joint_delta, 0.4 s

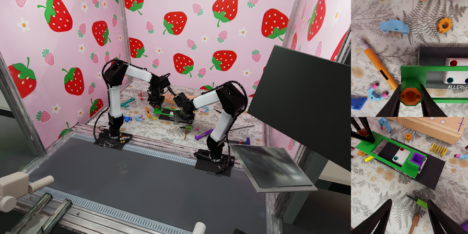R joints 63 74 36 -17 21 26, 196 -56 83, 56 32 -76, 50 -87 0, 71. L joints -34 96 65 -49 -9 -36, 286 144 69, 22 4 -97, 4 -100 -3, 36. Camera -871 -350 872, 78 25 -58, 30 -95 0

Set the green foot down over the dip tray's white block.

R500500500500500500499 L452565597492490456464
